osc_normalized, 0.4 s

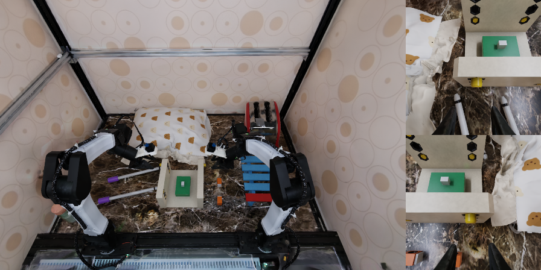R 306 -112 123, 1 70 -71, 100 -2 0, 39. L 311 172 119, -1 -70 -72, -100 3 -1, 40. Camera -151 -56 866, 64 -1 -76, -1 -100 0

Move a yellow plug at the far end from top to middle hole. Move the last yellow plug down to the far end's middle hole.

[0.002, -0.002, 0.002, 0.000, 0.000, 0.000, 0.16, 0.000, 0.001, -0.003, 0.001, 0.000, -0.001, 0.16]
